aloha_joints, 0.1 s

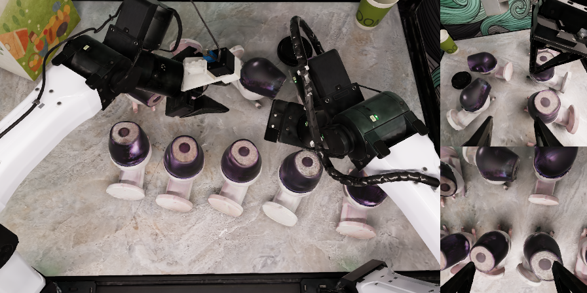R joints 27 78 76 -65 4 39, 273 -172 206, 38 12 -92, -17 -97 -20, 88. L joints -33 104 96 -43 42 48, 321 -42 246, 3 -81 -58, -99 5 -12, 47. Camera -1 -21 828, 37 -3 -93, -1 -100 2
[-0.576, 1.811, 1.678, -0.754, 0.731, 0.835, 0.50, 0.479, 1.358, 1.322, -1.136, 0.069, 0.681, 0.94]

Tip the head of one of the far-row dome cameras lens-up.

[-0.390, 1.896, 1.815, -0.966, 0.799, 1.082, 0.51, 0.608, 1.460, 1.308, -0.839, 0.096, 0.605, 0.92]
